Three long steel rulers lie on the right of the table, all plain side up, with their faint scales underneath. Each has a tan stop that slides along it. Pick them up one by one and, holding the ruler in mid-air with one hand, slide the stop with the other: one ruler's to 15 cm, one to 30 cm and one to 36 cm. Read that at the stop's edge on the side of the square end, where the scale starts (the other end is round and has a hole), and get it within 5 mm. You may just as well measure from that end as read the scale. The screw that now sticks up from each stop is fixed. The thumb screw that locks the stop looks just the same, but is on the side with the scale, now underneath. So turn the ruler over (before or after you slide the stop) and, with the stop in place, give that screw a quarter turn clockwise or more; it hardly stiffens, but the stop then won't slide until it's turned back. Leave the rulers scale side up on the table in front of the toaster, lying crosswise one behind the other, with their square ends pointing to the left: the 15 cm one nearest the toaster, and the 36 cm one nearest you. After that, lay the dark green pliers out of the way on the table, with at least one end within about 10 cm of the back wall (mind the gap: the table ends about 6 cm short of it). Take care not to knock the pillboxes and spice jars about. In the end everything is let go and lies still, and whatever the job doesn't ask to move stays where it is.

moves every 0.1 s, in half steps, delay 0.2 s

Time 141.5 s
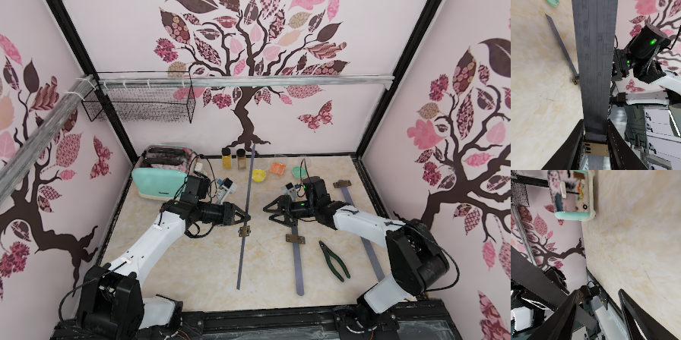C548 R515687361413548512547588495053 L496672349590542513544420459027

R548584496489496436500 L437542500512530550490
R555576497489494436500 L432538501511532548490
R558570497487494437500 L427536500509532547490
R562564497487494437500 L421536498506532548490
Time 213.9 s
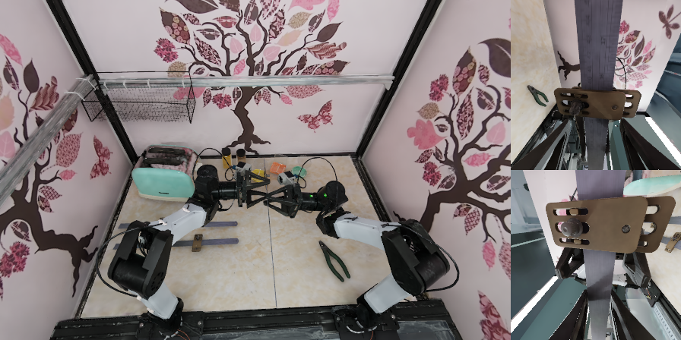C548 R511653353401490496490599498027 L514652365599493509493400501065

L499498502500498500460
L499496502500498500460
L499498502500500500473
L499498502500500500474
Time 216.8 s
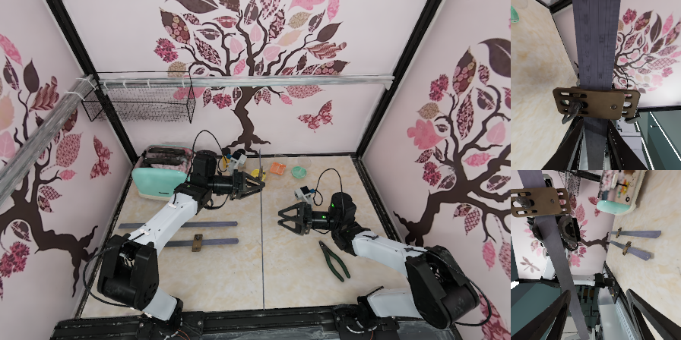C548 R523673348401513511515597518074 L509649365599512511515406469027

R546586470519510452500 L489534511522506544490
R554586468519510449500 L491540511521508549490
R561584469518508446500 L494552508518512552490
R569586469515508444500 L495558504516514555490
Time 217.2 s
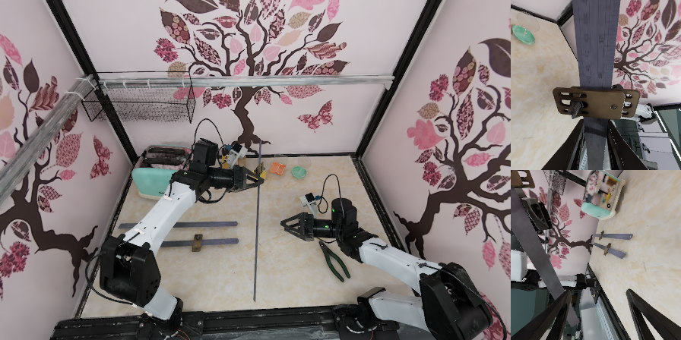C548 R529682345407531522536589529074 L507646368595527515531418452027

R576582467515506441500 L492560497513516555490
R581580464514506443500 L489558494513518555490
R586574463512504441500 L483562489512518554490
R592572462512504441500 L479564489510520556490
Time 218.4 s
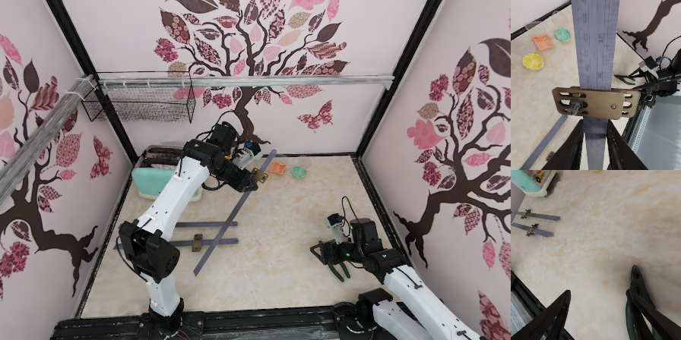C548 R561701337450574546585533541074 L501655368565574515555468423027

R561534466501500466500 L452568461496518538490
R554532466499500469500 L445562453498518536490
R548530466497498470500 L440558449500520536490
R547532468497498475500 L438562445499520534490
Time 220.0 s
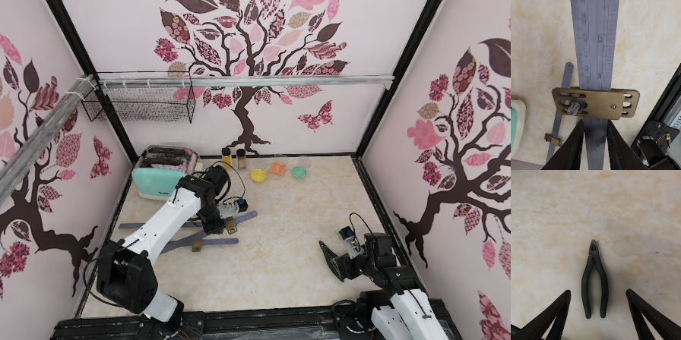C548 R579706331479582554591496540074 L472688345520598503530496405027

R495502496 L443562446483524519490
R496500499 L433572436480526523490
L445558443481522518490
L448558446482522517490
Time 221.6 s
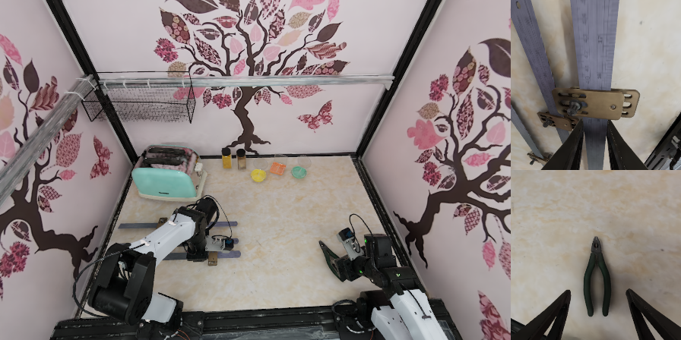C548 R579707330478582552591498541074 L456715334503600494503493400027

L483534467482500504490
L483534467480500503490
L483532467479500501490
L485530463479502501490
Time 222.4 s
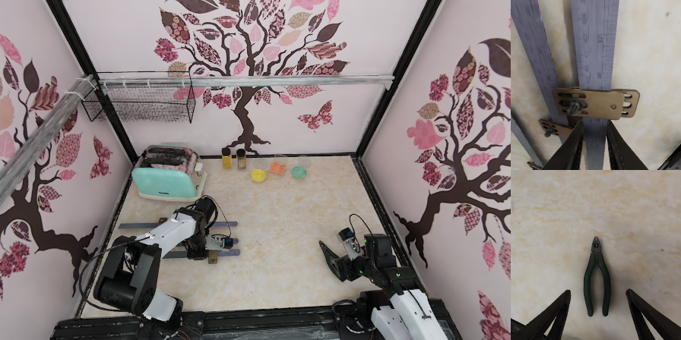C548 R579707330478582552591498541074 L455719337505600495503495400027

L486524452476500505490
L486522452476500505490
L487518457479500504490
L490510467485500503490
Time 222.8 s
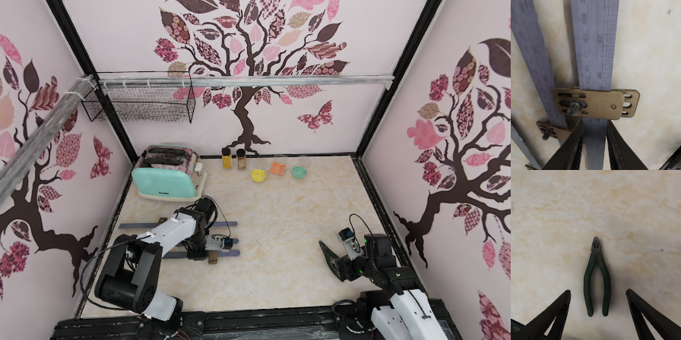C548 R579707330478582552591498541074 L455720336505600493503493400027

L493504480492500501490
L497500488
L499498494
hold
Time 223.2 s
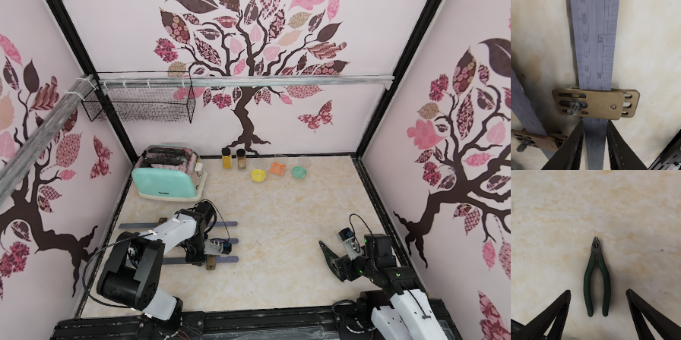C548 R579707330478582552591498541074 L454722332504599486503486401027

hold
hold
hold
R499508502 L500498503502500501514
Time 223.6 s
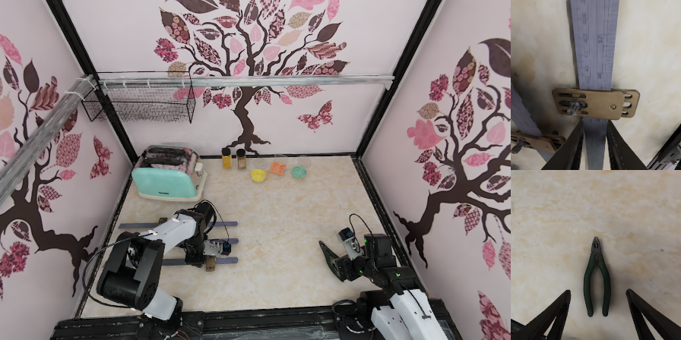C548 R579707330478582552591498541074 L454722331503599485503485401027

R498518503 L500498503502500501514
R495540506 L500498503502500501512
R494560508497498500500
R494560508 L500482503
R493548512 L500468503
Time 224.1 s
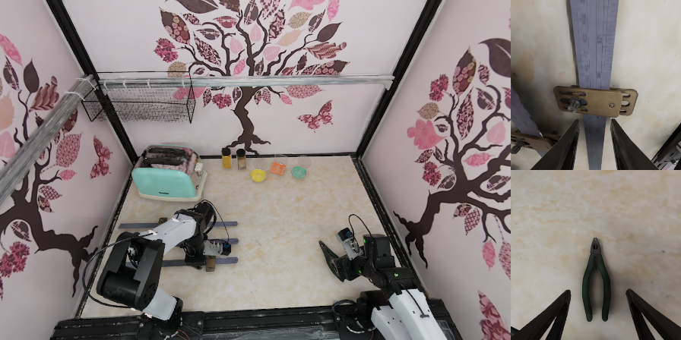C548 R579711331478582552591498542074 L453722331503599484503484401040

R492532514507500500500 L501442506
R492526514507500500500 L500432507
R496520509 L499444502
R500514507 L496454495
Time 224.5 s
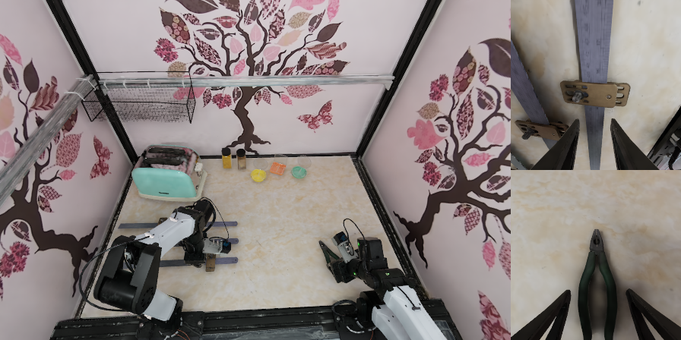C548 R578718332477583552590498543074 L454715332504599487503486401040

R499512504 L496462489
R499512502 L496462495
R500514497 L497464498
R500514497 L497470498
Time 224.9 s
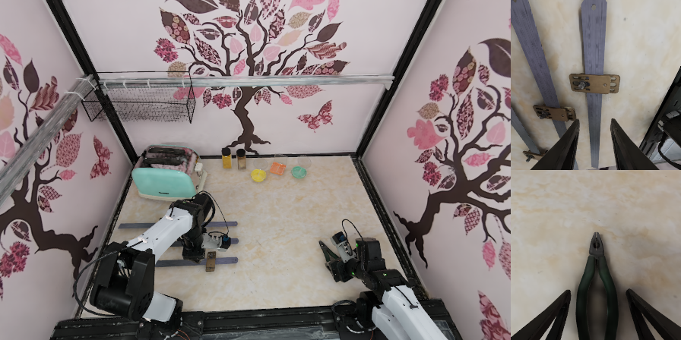C548 R578719333477581553590498543074 L454710332504599485503485401040

R499512494 L498480499
R499512494 L497482500
R499512494 L498480503
R500512493 L499476504
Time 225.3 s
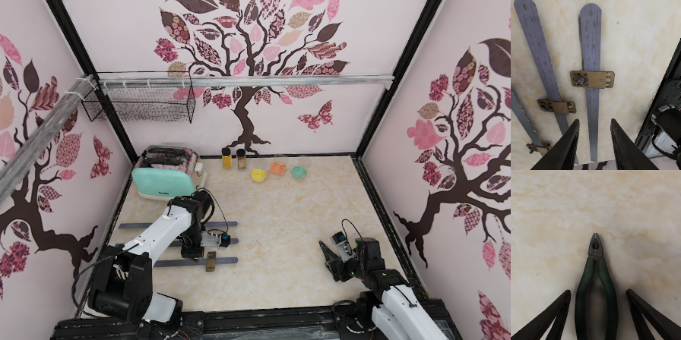C548 R578719334477581554590497543074 L454706331503599485503485401040

R499510494 L499476504
R500504497 L499480504
L499488504
L499492504
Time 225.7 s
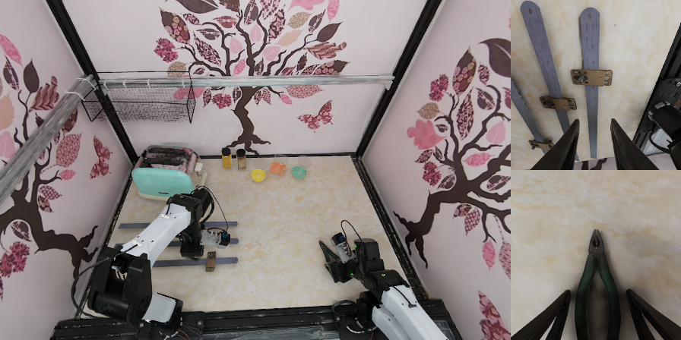C548 R577721333477582553591498542074 L454703331503599484503484401040

L499494504
L499494504
L500494507
L500494507
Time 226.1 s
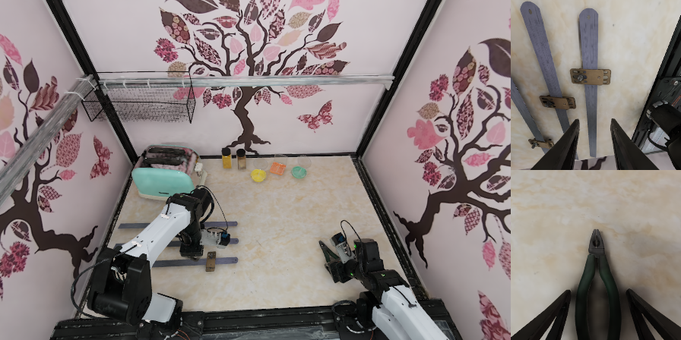C548 R577721333478582553591498542074 L454703331503599484503484401040

L499496504
hold
hold
R500500500500498500470
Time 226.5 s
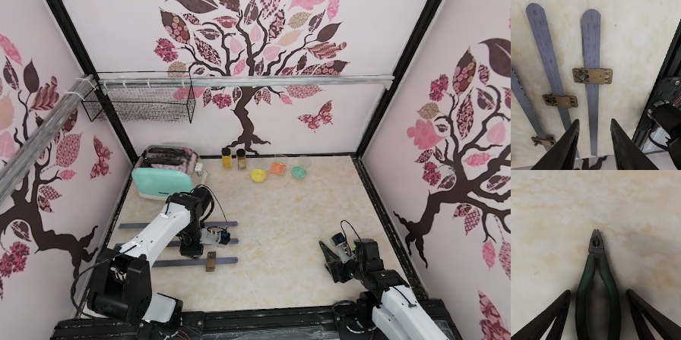C548 R577721333478582553591498542074 L454702331503599485503485401040

R500500500500498500470
R500500500500498500485
R500500500500498500490
R498500499500498500490
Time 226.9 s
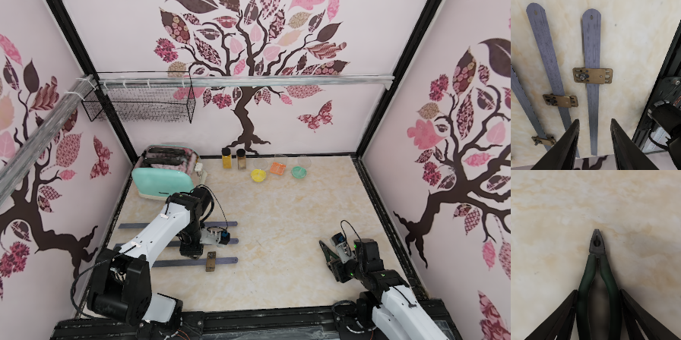C548 R577721333478582553591498542055 L454702331503599485503485401040

R498500499500498500490
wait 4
R498492499
R498486499
R500464503
R502442507
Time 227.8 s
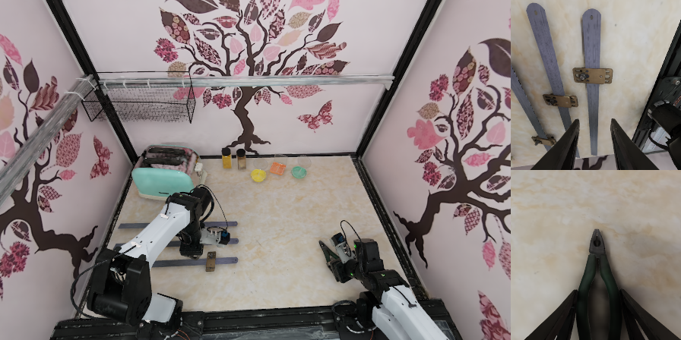C548 R577721333478582553591498542055 L454702331503599485503485401040

R507418530502504501490
R510402556505506504490
R515412572505508504490
R519424580508508503490
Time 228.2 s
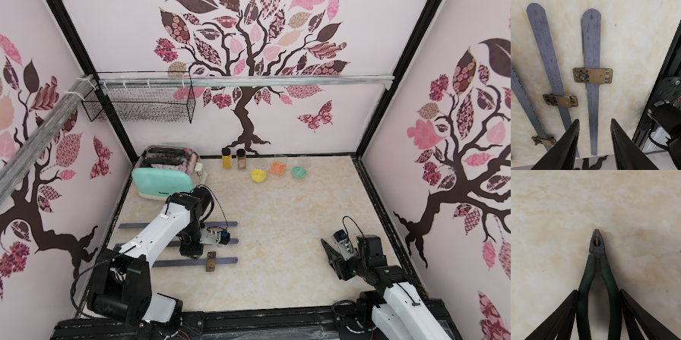C548 R578714334478583551591498541055 L454702331503599485503485401040

R520432583509506502490
R520436593510506503490
R519432603516506502490
R523434608516508502490
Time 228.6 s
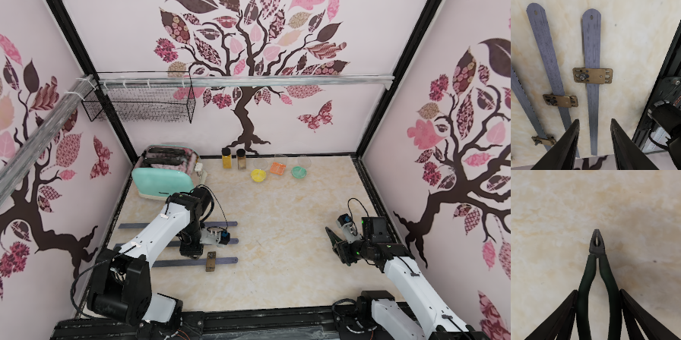C548 R582707344481587546593501536055 L454702331503599485503485401040

R515444582516506502490
R518452582514506501490
R522456587512508501490
R528458602507510500490
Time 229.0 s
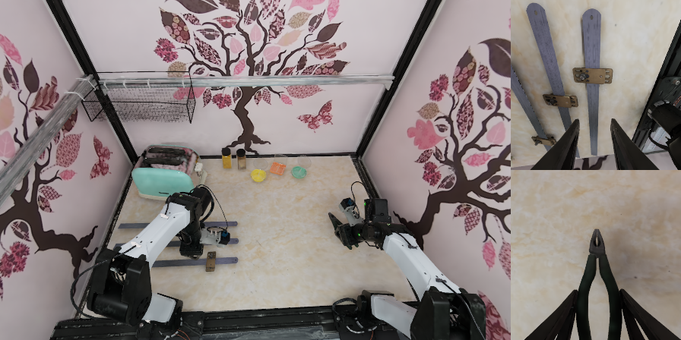C548 R585702355483586548595501533055 L454702331503599485503485401040

R521460584510508500490
R523462585513508500490
R527468586508508499490
R533472601506512499490
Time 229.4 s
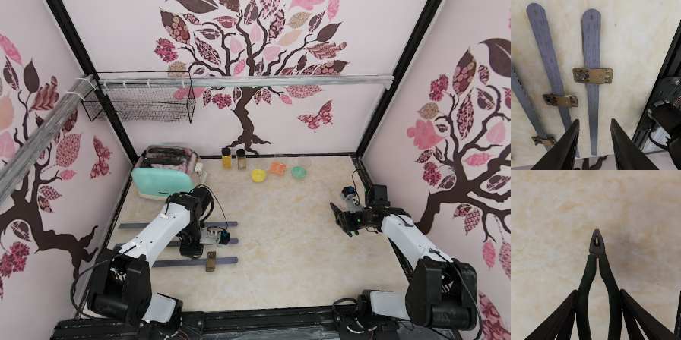C548 R588700366484587547595501530055 L454702331503599485503485401040

R528472582508510499490
R526472578507510498490
R530472583506510499490
R536474601504512498490
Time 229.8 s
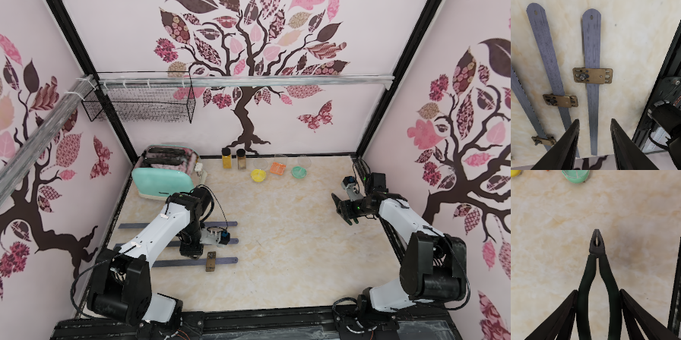C548 R591700377485588546596502527055 L454702331503599485503485401040

R531480574504512498490
R526480568501510498490
R525480572501510498490
R531478594503512500490
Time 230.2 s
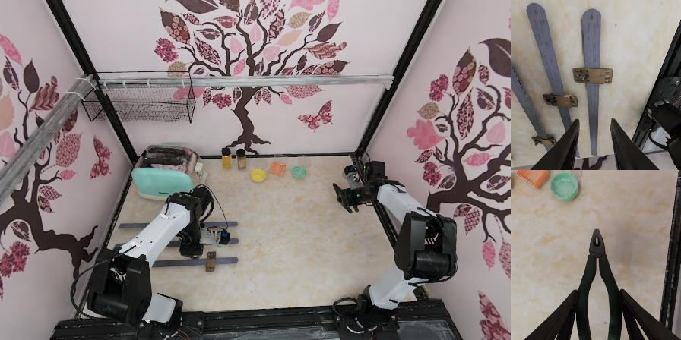C548 R595699389486588546597502525055 L454702331503599485503485401040

R527482571503512500490
R525484567503510500490
R519484570502508501490
R521482591503508500490
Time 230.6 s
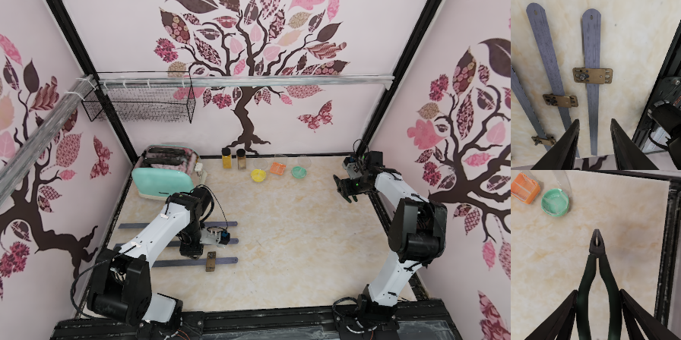C548 R597699401487588546597502524055 L454702331503599485503485401040

R518484569504508501490
R513490565504508501490
R507494566504506501490
R505494592507504500490
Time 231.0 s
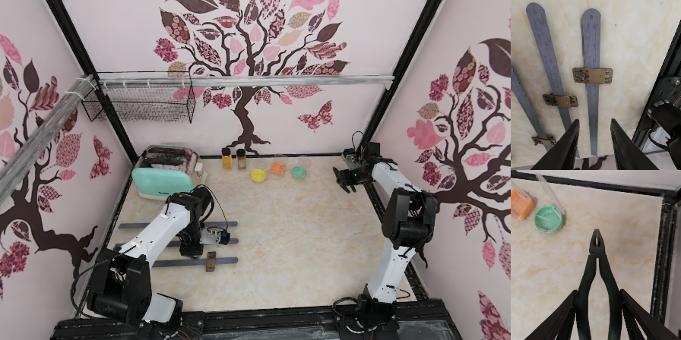C548 R599699412487587547597502523055 L454702331503599485503485401040

R504494571504504501490
R497502563504502501490
R489508564504500501490
R482514582507498500490
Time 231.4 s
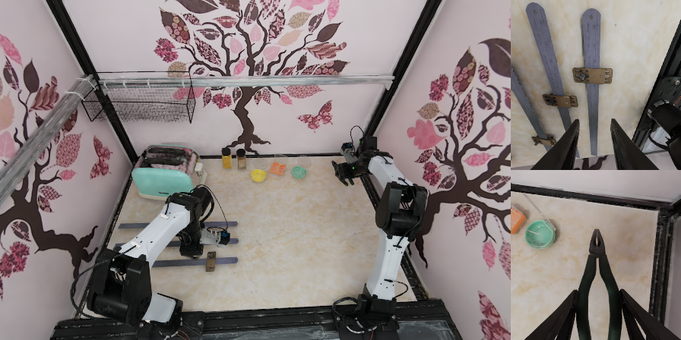C548 R601701424487587548597501523055 L454702331503599485503485401040

R481510564507498500490
R473518558507496500490
R469520560507496500490
R469520577511494499490
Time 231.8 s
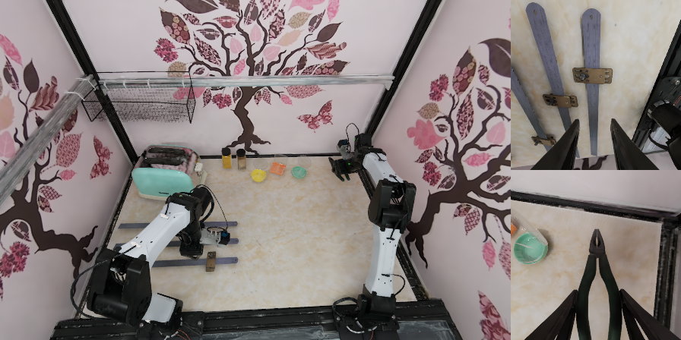C548 R599706433487586549597501525055 L454702331503599485503485401040

R469530574510494500490
R469534557507494500490
R477528540506496499490
R483522529506498499490
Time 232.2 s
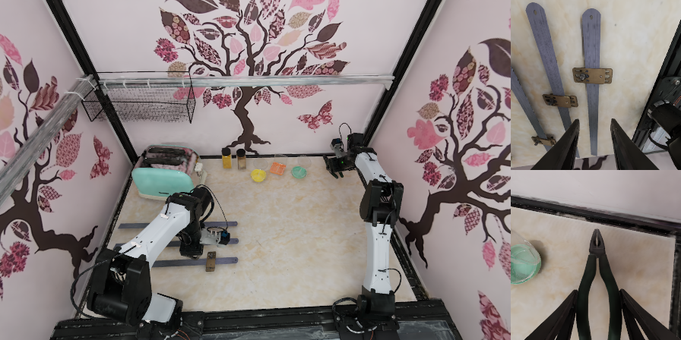C548 R596713444485585551596500528055 L454702331503599485503485401040

R486514522507498500490
R487504523508498499490
R489502524510498500490
R489508521510498500490
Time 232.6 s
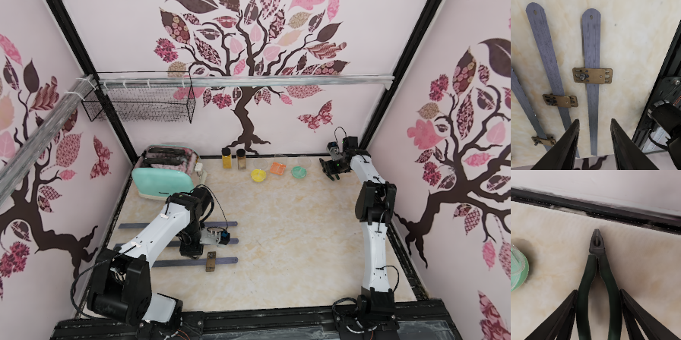C548 R595718445485585550596500528055 L454702331503599485503485401040

R488512519508498499490
R489510517507498500490
R489512514507498500490
R489514514507498500490
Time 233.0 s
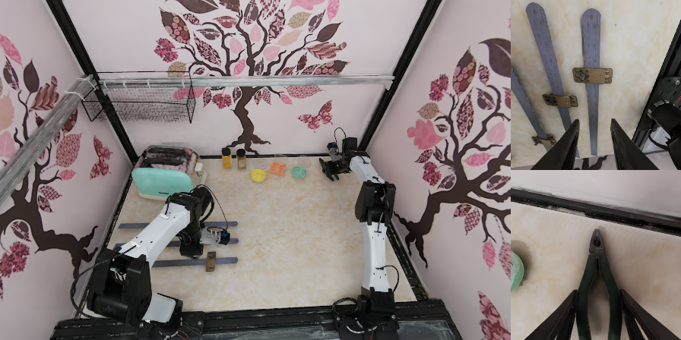C548 R595720446485585551596500529055 L454702331503599485503485401040

R489514514506498499490
R490510510
R490512507
R490512507
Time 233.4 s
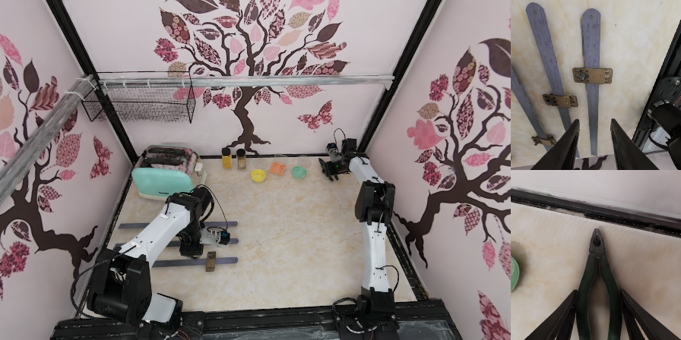C548 R595721447485584552596499529055 L454702331503599485503485401040

R490512507
R490512507
R490512507
R491512506
R492510504
R494510501
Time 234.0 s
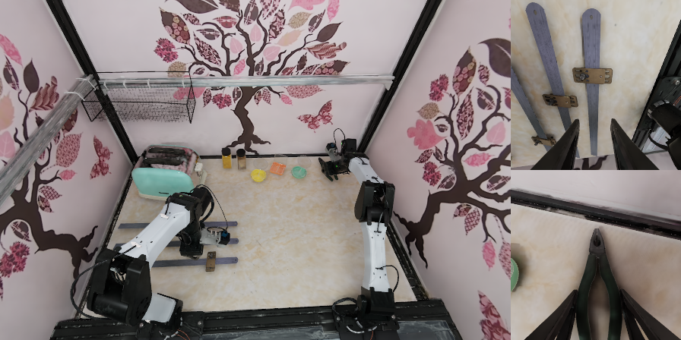C548 R594721447485583553596499529055 L454702331503599485503485401040

R497510498
R498510496
R498510496
R498510496
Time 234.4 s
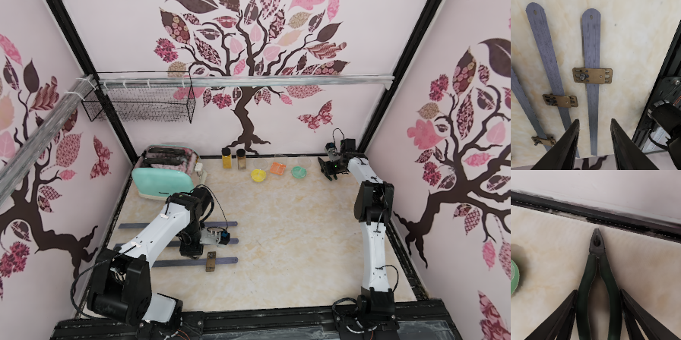C548 R594721448485583554595498530055 L454702331503599485503485401040

R498510496
R498510496
R498508496
R498508496
R498508496
R500508497
R500508497
R500508497
R500508497499500502520
R501506496499500502520
R501502496499502502514
R500500500500500500500
R500500500
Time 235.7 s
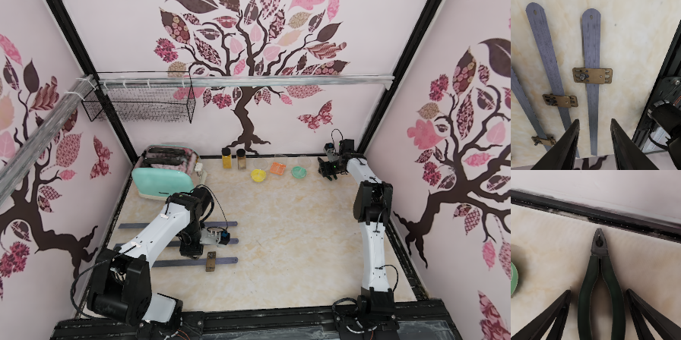C548 R593722449485582555595498530073 L454702331503599485503485401040

hold
hold
R504500495
R504500495
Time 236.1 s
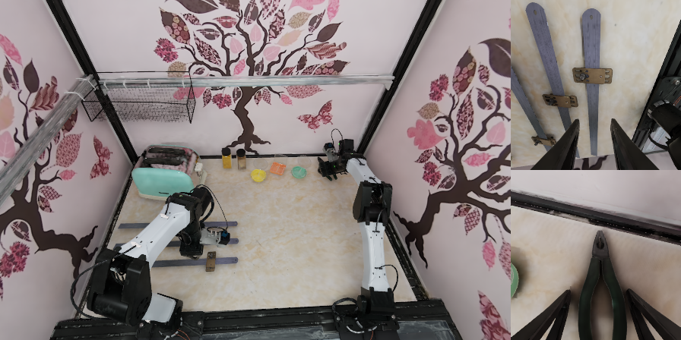C548 R592722449484582555595498530073 L454702331503599485503485401040

R505490494
R505482494
R506456489
R507432485
R511400479
R515368474
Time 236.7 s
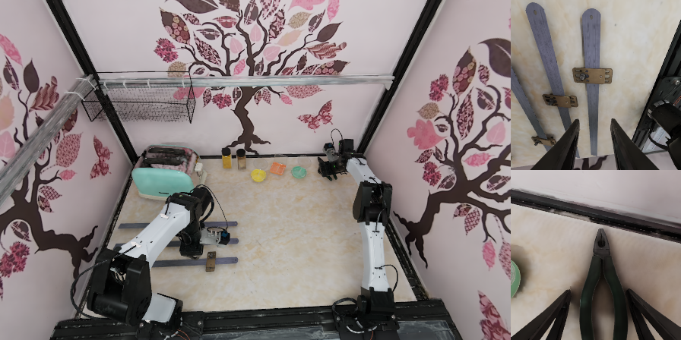C548 R592722448484583553595499531073 L454702331503599485503485401040

R517356478510500500500
R517358488516502499500
R518358496518502499500
R517382501518500499500
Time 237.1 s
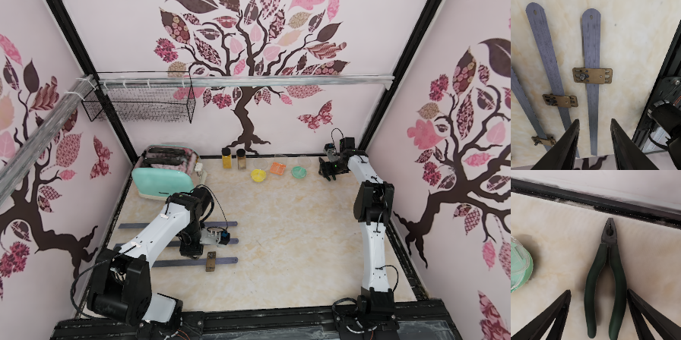C548 R592718443484587547595501531074 L454702331503599485503485401040

R517402501516500499500
R516408505518500499500
R516406509518500499500
R517406511518500499500
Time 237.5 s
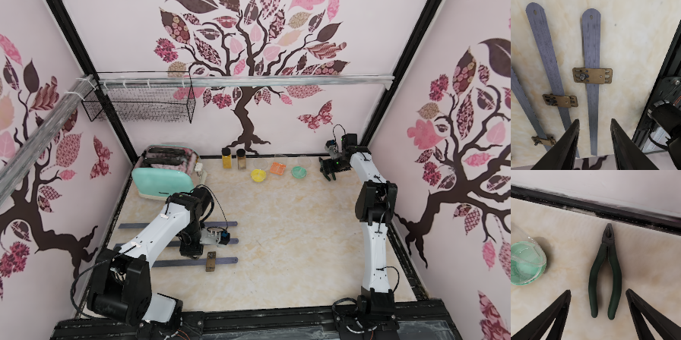C548 R592714442484587547595501531074 L454702331503599485503485401040

R516406512521500499500
R513408513521500499500
R511418511518500499500
R510446510513500500500
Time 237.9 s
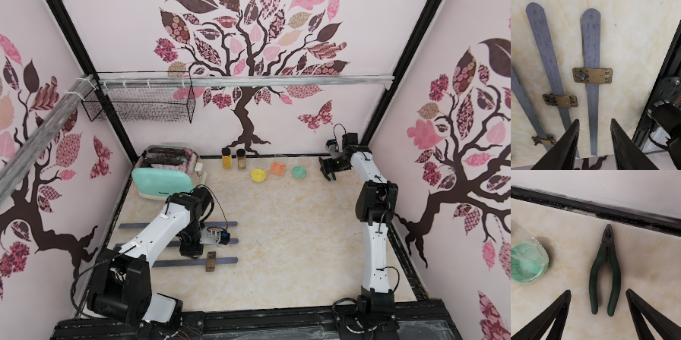C548 R592710442484586548595501531074 L454702331503599485503485401040

R505484506
R500510503
R497516500
R496516502
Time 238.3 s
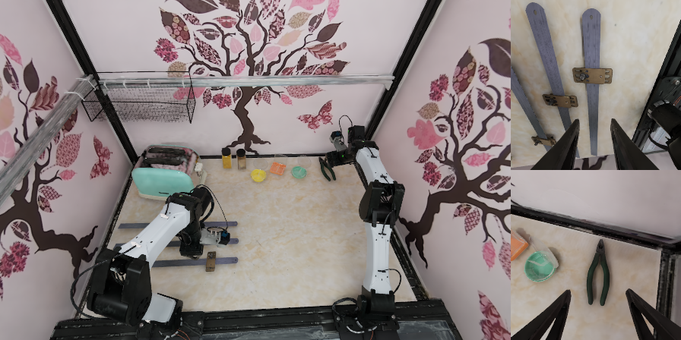C548 R594700443484582555595498531074 L454702331503599485503485401040

R497516500
R497516500
R497516500
R497516500
R498514499
R498514499
R500514500
R500512500
R500508500
hold
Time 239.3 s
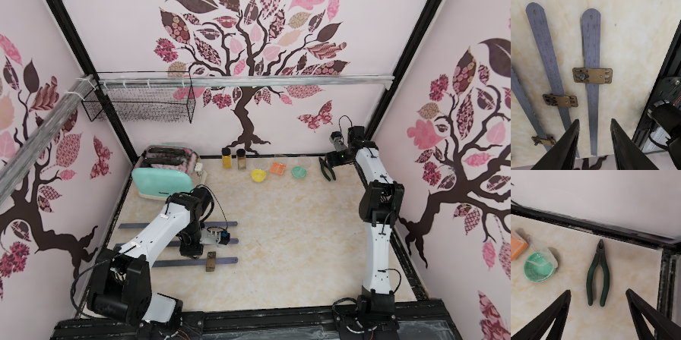C548 R594701443484583554595498531074 L454702331503599485503485401040

R500494500
R500492500
R500492500
R500492500
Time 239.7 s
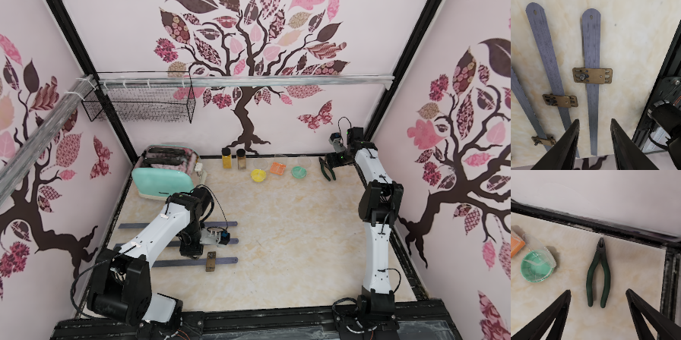C548 R594702443484583554595498531074 L454702331503599485503485401040

R500492500
R502494501
R500494500
R500494500
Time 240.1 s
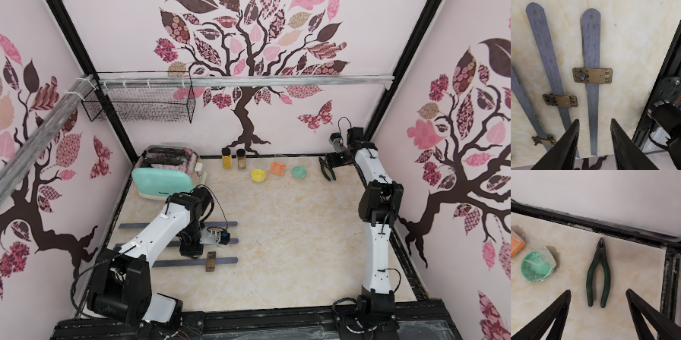C548 R594702443484583554595498531074 L454702331503599485503485401040

R500494500
R500494500
R500494500
R500496500
